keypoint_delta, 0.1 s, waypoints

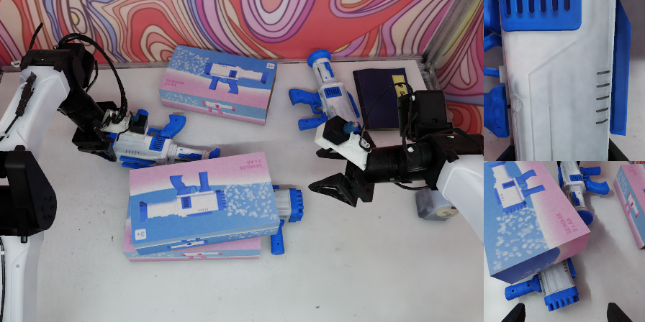R 147 611 324, -77 60 22, 29 2 96, 65. L -268 749 457, 27 96 -6, -14 -2 -99, 59. Camera 795, 1 87 49, 100 -2 0

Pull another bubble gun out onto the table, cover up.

R500500500500502500501501500 L505497498510500540500498460
